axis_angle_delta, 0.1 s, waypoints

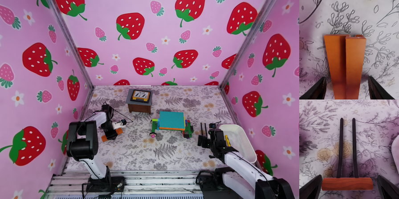R 245 -305 30, 64 -10 -76, -15 -99 1, 92. L 291 320 16, 0 0 -100, -88 -48 0, 67. Camera -122 61 885, 64 0 -77, -1 -100 -1

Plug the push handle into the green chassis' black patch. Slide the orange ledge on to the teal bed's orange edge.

right position: 0.1 0.2 0.0; rotation: 0.36 -0.32 0.88 1.2; gripper: 9.3
left position: 0.2 0.0 -0.2; rotation: 0.50 -0.64 -0.58 0.7; gripper: 6.7
